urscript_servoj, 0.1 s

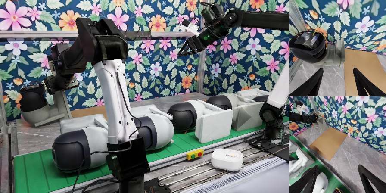R joints 20 74 80 -41 -13 -9, 349 -148 317, 67 47 -57, 57 -82 0, 96. L joints 6 110 81 -1 8 -8, 563 333 176, 86 -5 -51, 5 -98 18, 70. Camera -436 544 411, 81 -51 -27, -53 -85 1
servoj([0.3531, 1.2831, 1.3934, -0.7114, -0.2309, -0.1512]) # right
rq_move(2) # right
servoj([0.1097, 1.9178, 1.4163, -0.0231, 0.1349, -0.1452]) # left
rq_move(71) # left

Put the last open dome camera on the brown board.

rq_move(0) # right
servoj([0.1103, 1.9275, 1.4203, -0.0217, 0.1372, -0.1451]) # left
rq_move(69) # left
